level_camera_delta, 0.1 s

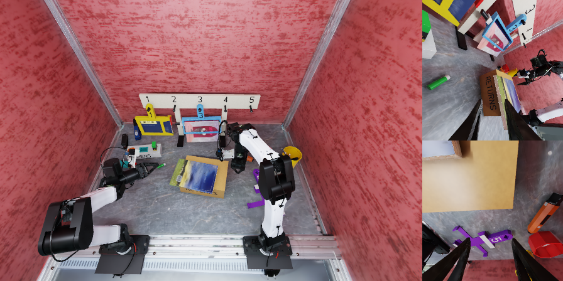R 142 764 457, 6 100 -7, 26 5 96, 64. L -273 739 443, 75 26 61, 51 -81 -29, 38. Camera 881, 0 77 63, 100 0 0

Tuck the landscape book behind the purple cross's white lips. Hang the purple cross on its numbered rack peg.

R542520499500548496501 L521517428466522471499
